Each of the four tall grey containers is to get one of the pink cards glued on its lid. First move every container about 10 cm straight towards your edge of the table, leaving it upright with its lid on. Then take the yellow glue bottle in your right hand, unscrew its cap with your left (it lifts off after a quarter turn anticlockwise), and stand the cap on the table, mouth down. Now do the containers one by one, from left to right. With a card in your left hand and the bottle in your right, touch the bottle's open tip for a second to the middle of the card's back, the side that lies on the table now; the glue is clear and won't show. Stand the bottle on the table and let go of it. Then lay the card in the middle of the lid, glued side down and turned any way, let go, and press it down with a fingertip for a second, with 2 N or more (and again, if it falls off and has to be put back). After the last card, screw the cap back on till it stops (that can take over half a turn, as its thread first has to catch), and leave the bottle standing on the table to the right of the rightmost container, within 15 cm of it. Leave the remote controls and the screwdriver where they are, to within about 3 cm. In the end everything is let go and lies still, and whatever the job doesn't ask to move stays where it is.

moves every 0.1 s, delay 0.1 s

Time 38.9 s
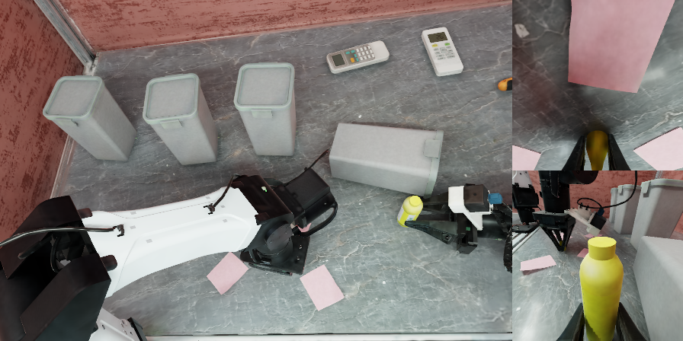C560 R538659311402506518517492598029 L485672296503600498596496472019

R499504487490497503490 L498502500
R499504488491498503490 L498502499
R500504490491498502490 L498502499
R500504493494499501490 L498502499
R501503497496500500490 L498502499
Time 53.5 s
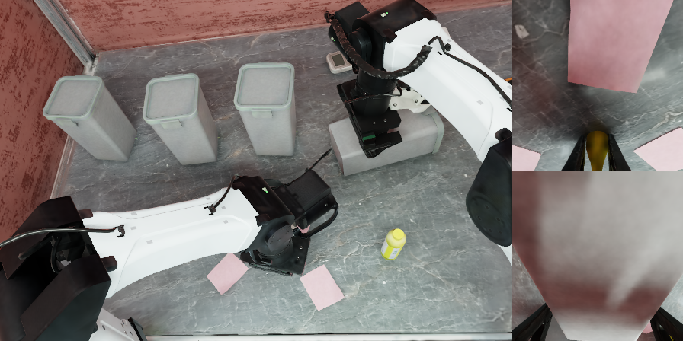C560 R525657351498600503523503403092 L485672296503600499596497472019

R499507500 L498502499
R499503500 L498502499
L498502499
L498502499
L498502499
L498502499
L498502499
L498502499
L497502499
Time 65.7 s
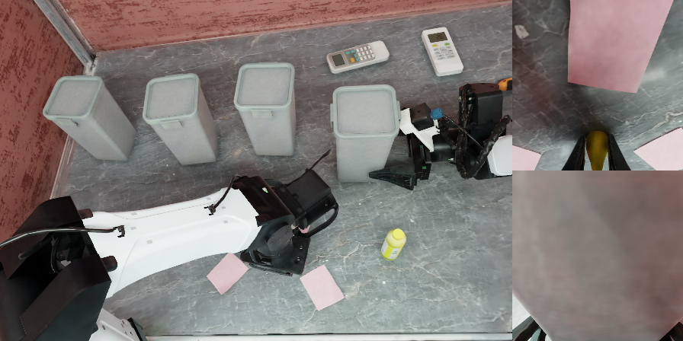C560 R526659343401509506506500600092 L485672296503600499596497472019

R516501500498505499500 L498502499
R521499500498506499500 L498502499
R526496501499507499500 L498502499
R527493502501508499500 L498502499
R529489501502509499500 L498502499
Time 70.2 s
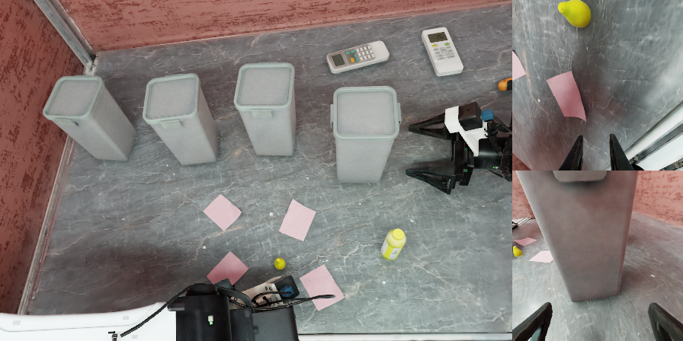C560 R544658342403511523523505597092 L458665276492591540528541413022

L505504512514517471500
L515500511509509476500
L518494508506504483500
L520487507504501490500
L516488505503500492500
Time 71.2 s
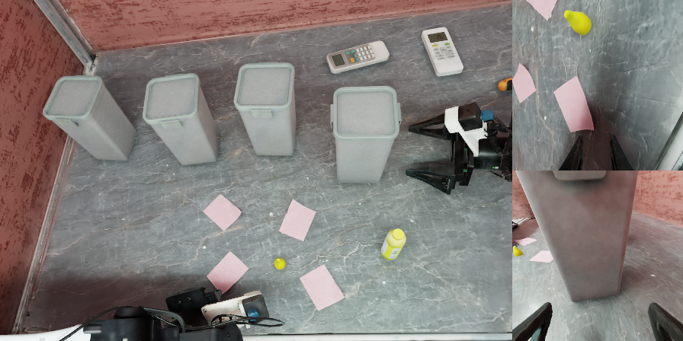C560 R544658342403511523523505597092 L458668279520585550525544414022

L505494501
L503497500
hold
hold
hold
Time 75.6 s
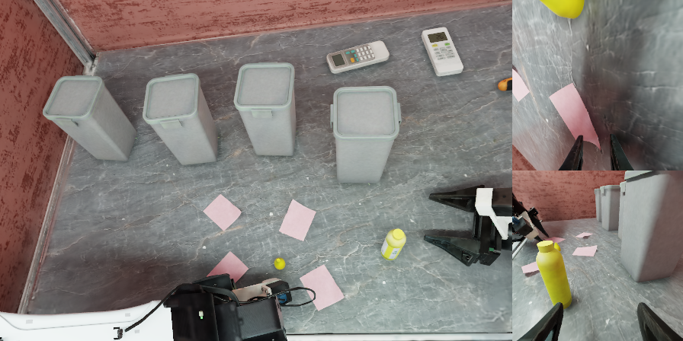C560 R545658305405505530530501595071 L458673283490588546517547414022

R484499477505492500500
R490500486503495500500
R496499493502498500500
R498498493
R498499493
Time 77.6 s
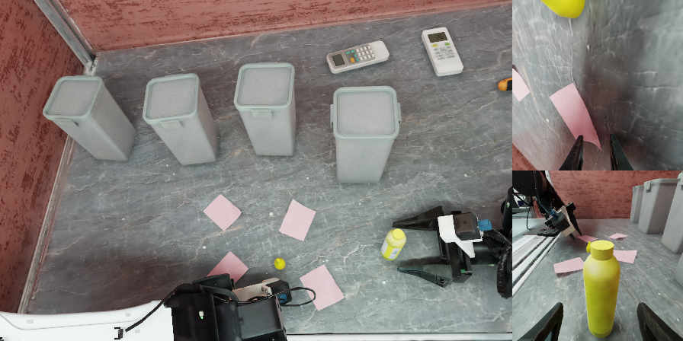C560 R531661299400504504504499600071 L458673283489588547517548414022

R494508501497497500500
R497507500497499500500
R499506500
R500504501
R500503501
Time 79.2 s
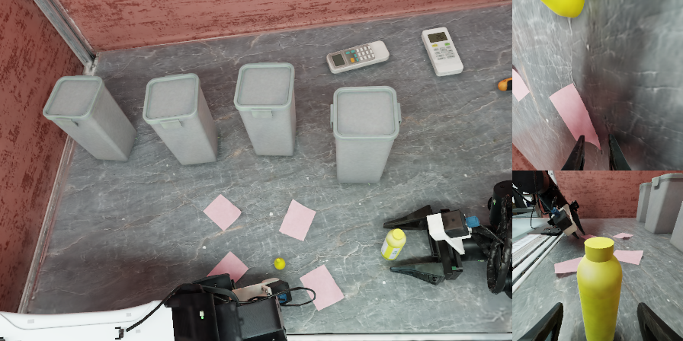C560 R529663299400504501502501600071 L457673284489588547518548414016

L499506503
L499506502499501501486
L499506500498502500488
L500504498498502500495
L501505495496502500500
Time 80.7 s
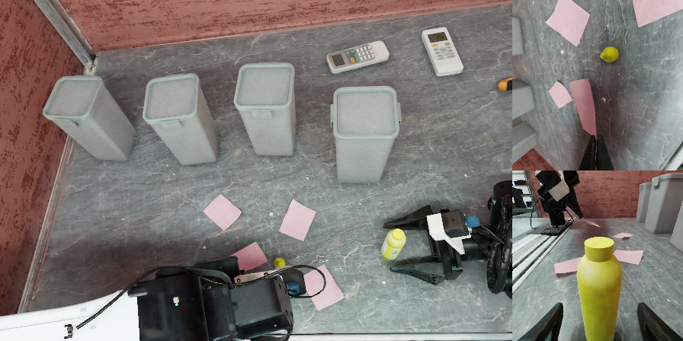C560 R529663299400504501502501600052 L470651287504587549505549413001

R500500500500500500463 L579447511507536491500
R500500500500500500483 L585446512509538489500
R500500500500500500486 L589443512512539488500
R500500500500500500487 L590440512514540487500
R500494501500500500487 L588437511517539488500
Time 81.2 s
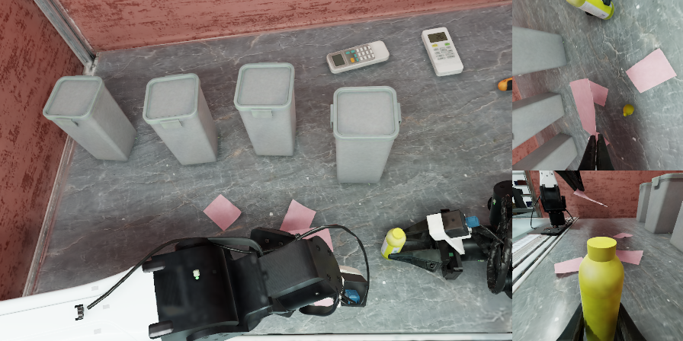C560 R529663299400504501501501600029 L496639291529583547471555421001

R500488501 L586434511518538488500
R506485507500503500490 L568447512515527490500
R512482514501506500490 L551460513511517491500
R523490524501510500490 L536474513507509493500
R532497533500514500490 L530480514505505494500
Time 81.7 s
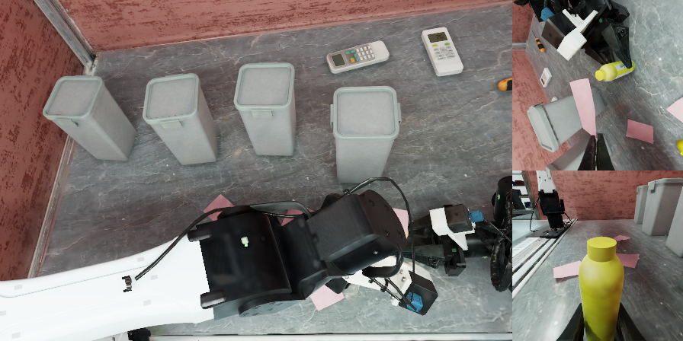C560 R531660302400504506506502600029 L515631296543578545451562439001

R525500525501510500490 L529481515504502493500
R513499512501505500490 L529480515503501492500
R503500501 L528480516503500492500
L528481516503500492500
L527481516503500492500
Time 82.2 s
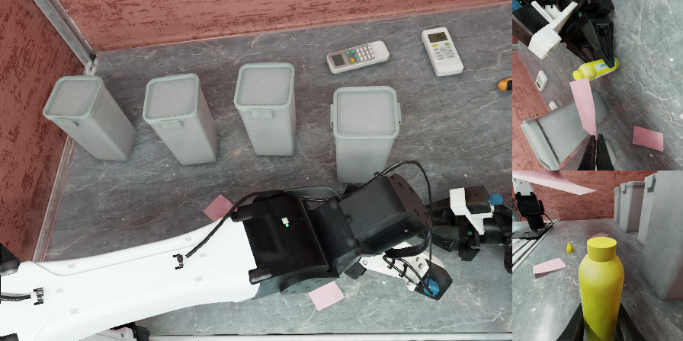C560 R538660309401504515515502599029 L520636301539581545448559438001

L526481515503500492500
L523477511503500491500
L520473507504501490500
L518471505504501489500
L517470504504501489500
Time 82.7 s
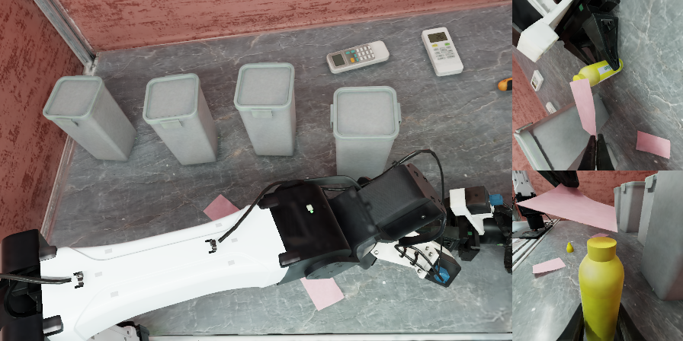C560 R538660309401504515515501599029 L522638303536582545448558437001

L517471504504501489500
L517471504504501490500
L515473504503501491500
L510480502503501493500
L504490500502501496500
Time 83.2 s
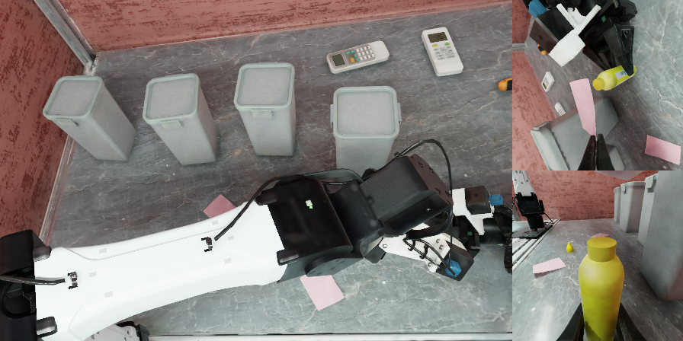C560 R538660309401504515515501599029 L527632305543577547452563439001

L500496499
L498498498
L497499498
L497500498
L497502498
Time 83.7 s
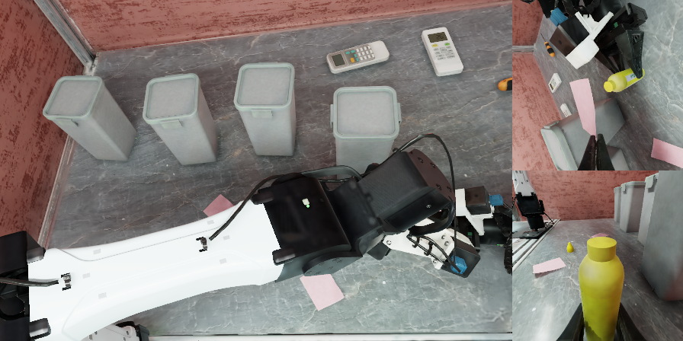C560 R538660308401504515515501599029 L527630305545576548454565440001

L498505499
L498505499
L499504500
L499503499
L500502500
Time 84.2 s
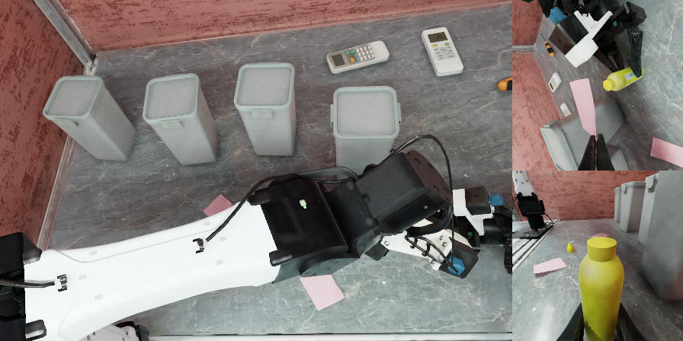C560 R538660308401504515515501599029 L527631305544576547453565440001

hold
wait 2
R498495501
R496490501
R494485502
R492482503
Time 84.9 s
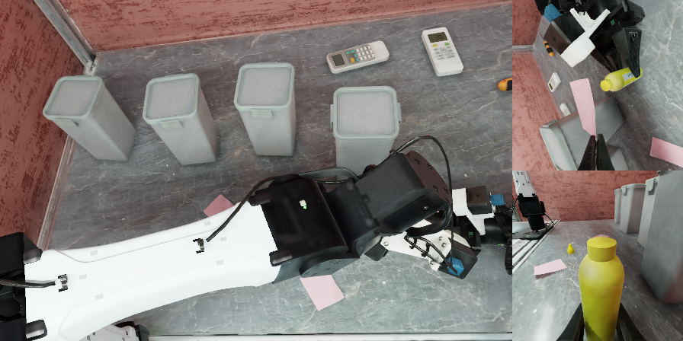C560 R537658308401504515515500599029 L526631305544576547453565440001

R492481504
R492481505
R494485506498503499490
R495489506497504499490
R497493506496504499490
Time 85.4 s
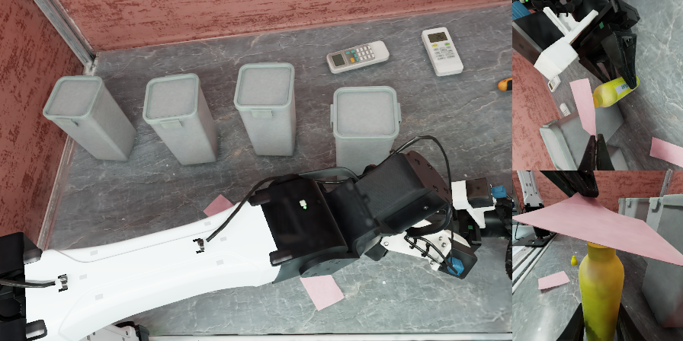C560 R534649308401503512512497599029 L526631305544576547453565440001

R498496506496504499490
R498498506497504499490
R499501506496503499490
R499503506496503499490
R499503506497503499490
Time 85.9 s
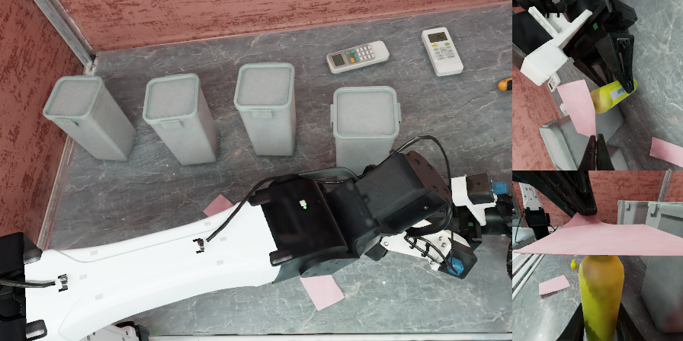C560 R534648308401503513513499599029 L526631305544576547453565440001

R499502506498503499490
R499502506498503499490
R500502506498503499490
R500501505
R500500504
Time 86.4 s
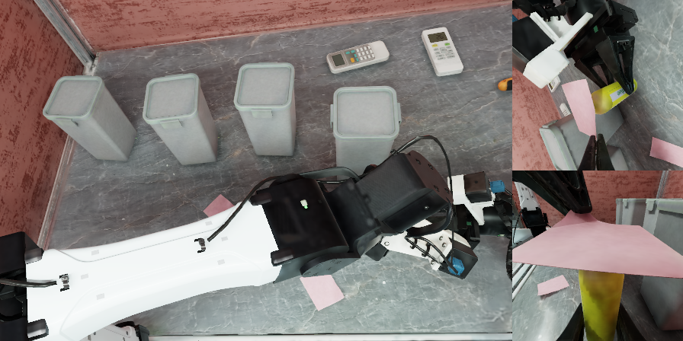C560 R534648309401504515515501599029 L527631305544576547453565440001

R500499503
R500499502
hold
hold
hold
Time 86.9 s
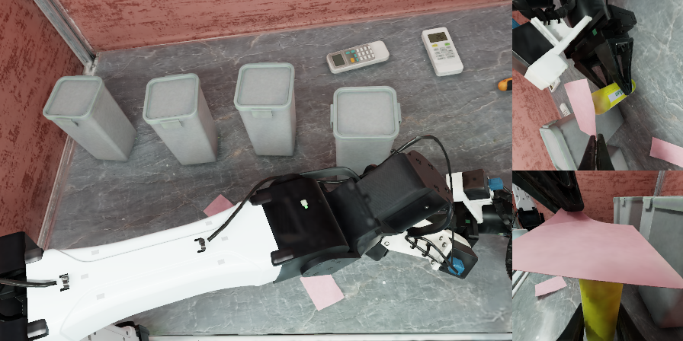C560 R534649310401504516516502599029 L527631305544576547453565440001

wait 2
R504503499 L492498499
R508508498 L485496498
R511516498 L472489503500498499500
R512522496 L459482508501496498500
R510529495 L445472524503491497500
R507531493 L437467535505487496500
R505526493 L431473542505484497500
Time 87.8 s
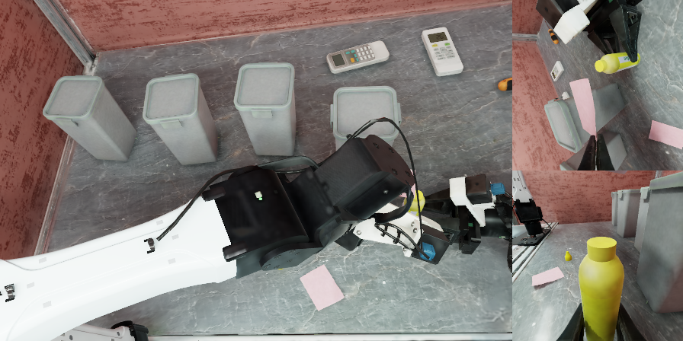C560 R537656310402505517517503599029 L514622311543573553461568438001

R503520494503498501490 L427481543505482499500
R503513496504498501490 L425490542504480501500
R502510496505498501490 L425495541503479502500
R502507496504498502490 L424499540503478503500
R502506495503498502490 L422502538503477504500
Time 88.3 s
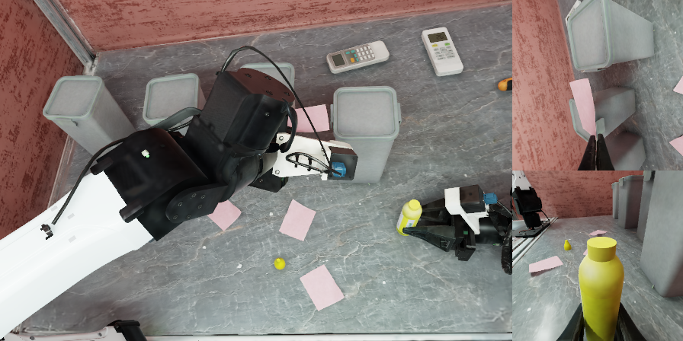C560 R537662309402506516517502599029 L486615330528568567483573433001

R502504495502498502490 L421505535502477504500
R502501495 L420505533502476504500
R502501495 L419505530502476503500
R502502494 L419505527502476503500
R502502494 L419505524503476502500
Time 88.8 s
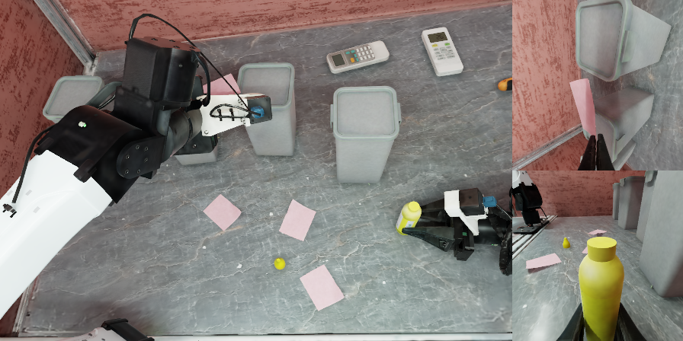C560 R537663310401505516516499599029 L454616345500569572504572431001

R502502495 L420503523504476502500
R501501496 L419503521505476502500
R500501497 L419503520505476502500
R500501497 L418503518505477503500
L418502517505478503500
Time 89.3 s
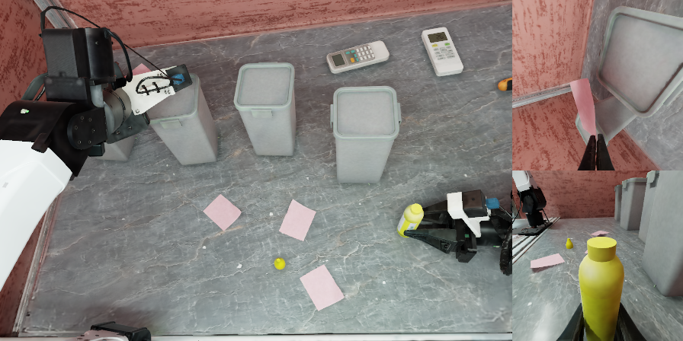C560 R537663309401504515515500599029 L421617354474566570526575439001

L422498514507480503500
L427494513508481503500
R500500500500500500529 L449498513506487502500
R500500500500500500529 L467504514503492502500
R500500501500501499520 L483509513501497502500
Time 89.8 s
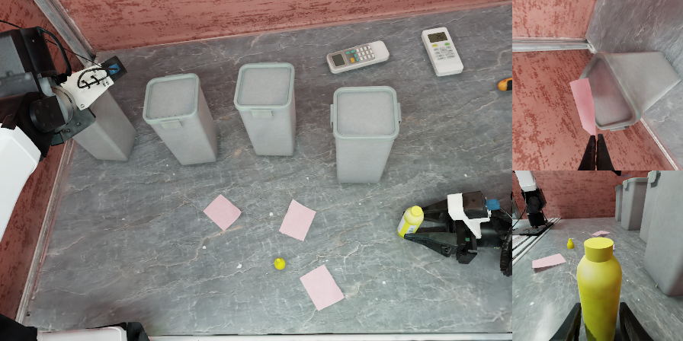C560 R537663308401503514514501599056 L396621357457565562538576447001

L489511510499498501500
L492504507
L493498505
L494493503504499502500
L494491503504499502500
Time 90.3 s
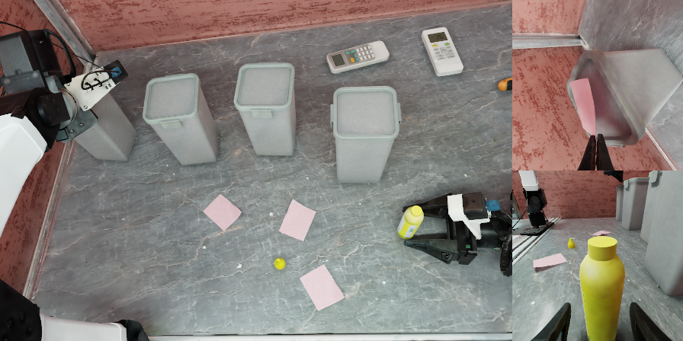C560 R537663308401504514514501599056 L394625359457568559539574445001

L495492503504499502500
L495492502503499501500
L495493501503499501500
L496494501
L499495501
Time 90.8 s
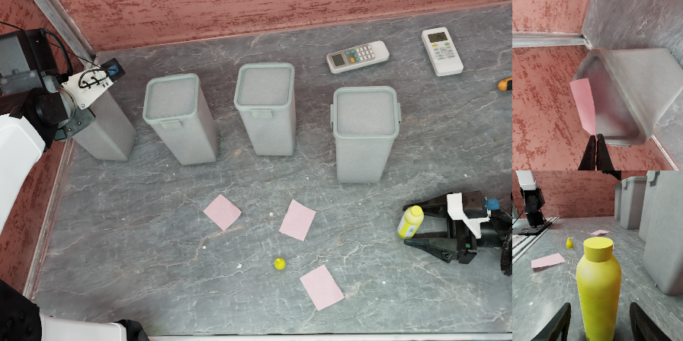C560 R538663308401504515515501599056 L393624360456566560539575446001

L500496500
L500497499
L501497499
L501498499
L501498499
L501498499
L501498499
hold
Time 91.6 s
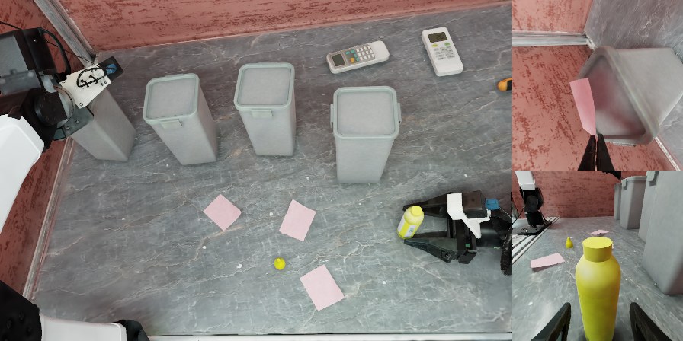C560 R538663308401505515515501599056 L393624360455565561538576447001

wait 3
L500505500499500500500
L500509500498500500500
L499513500496500500500
L499518500495500499500
L499520500495500499500
L500522500494500499500
L500522500494500499500
L500522500494500499500
L500519500495500499514
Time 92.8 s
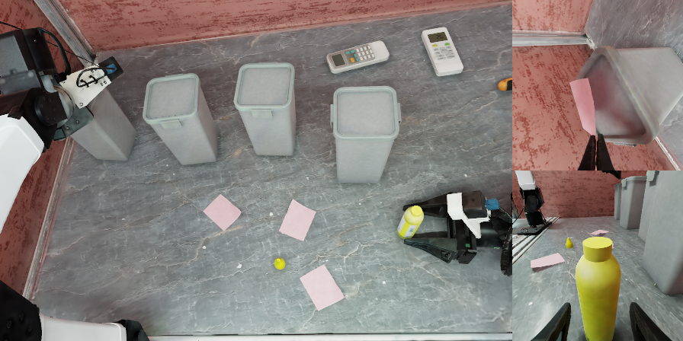C560 R538663308401505515515501599056 L393624360455565561538576447001

L500517500495500499513
L501514497496500499510
L503511495497500499500
L505507492498501500500
L507503490499501500500
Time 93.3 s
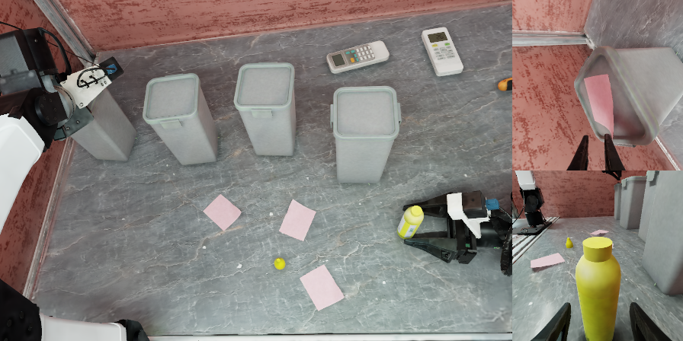C560 R538663308401505515515501599056 L393624360455565561538576447013

L506496490501501500500
L505491492502501500500
L501497502495501495500
L497502512487501490500
L494506523479501485500
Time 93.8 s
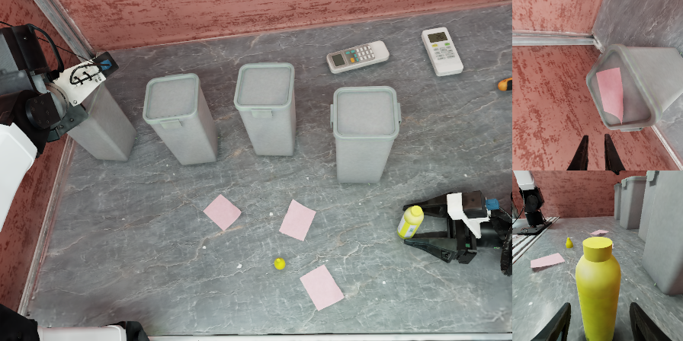C560 R538663308401505515515501599056 L393616360456564563538577449013

L492516525474501481500
L494530516470501479500
L499538507468501479500
L505544494471501483500
L508546486476501486500
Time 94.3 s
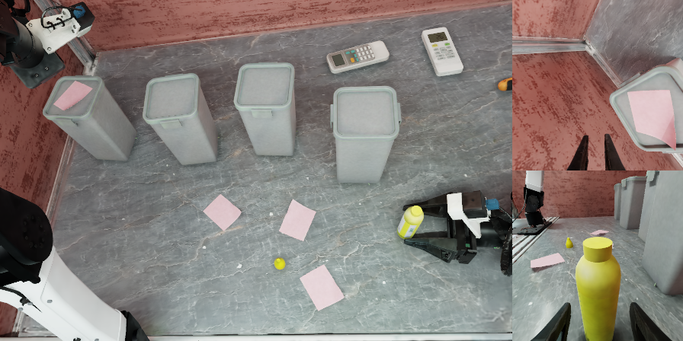C560 R538663308401505515515501599056 L387613375467581549549559436013

L510541479481501490500
L507530485487500492500
L504524491490500494500
L503522493492500495500
L502521495493499495500
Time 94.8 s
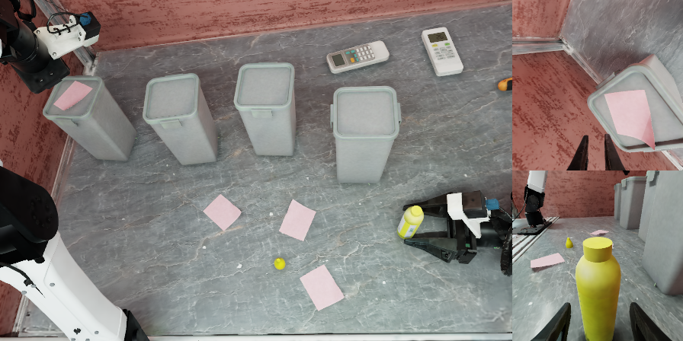C560 R538663308401505515515501599056 L389618371472587540551549429013

L502520496493499496500
L501519496494499496500
L501513497495500497500
L501505497
hold
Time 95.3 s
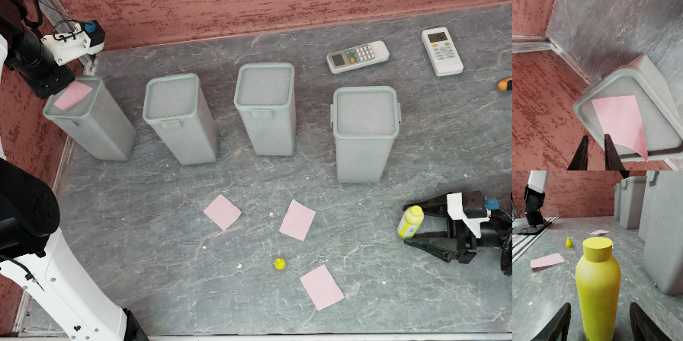C560 R538663308401505515515501599056 L390623369476591534554542427013

hold
L500498501
L500498501
L500498501
L500498501
L500498501
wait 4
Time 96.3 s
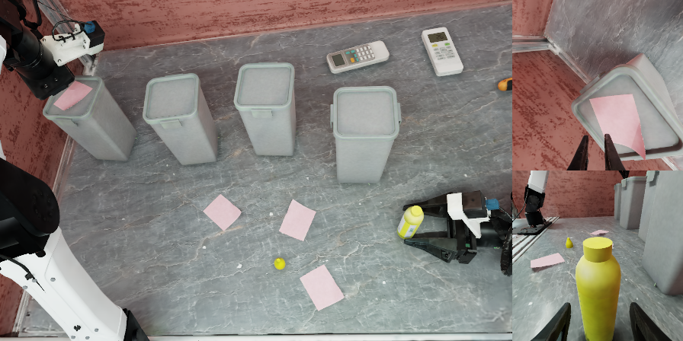C560 R538663308401505515515501599056 L390623369476591534554542427013

hold
L501505499
L502509499498500500500
L503514498496501499500
L504517497495501499500
L503520497494501499500
L503523497494501499500
L503524496493501499500
